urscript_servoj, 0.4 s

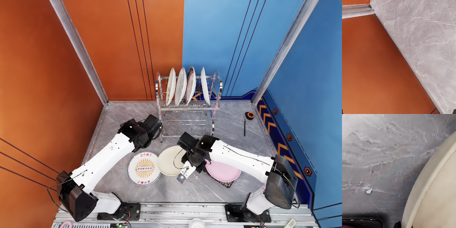R joints 53 93 73 -61 -6 -90, 179 -36 128, 3 18 -98, 60 79 16, 4. L joints -35 80 77 -74 -50 23, 290 256 259, 57 54 -62, -51 -35 -78, 95. Camera -114 35 889, 64 3 -77, 1 -100 -2
servoj([0.9337, 1.6154, 1.2757, -1.0725, -0.1002, -1.5646]) # right
rq_move(245) # right
servoj([-0.6188, 1.4020, 1.3479, -1.2893, -0.8779, 0.3969]) # left
rq_move(1) # left

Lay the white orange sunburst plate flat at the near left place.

servoj([1.0313, 1.7421, 1.3484, -0.8850, -0.0914, -1.6135]) # right
rq_move(255) # right
servoj([-0.6114, 1.3830, 1.3815, -1.2422, -0.8792, 0.4238]) # left
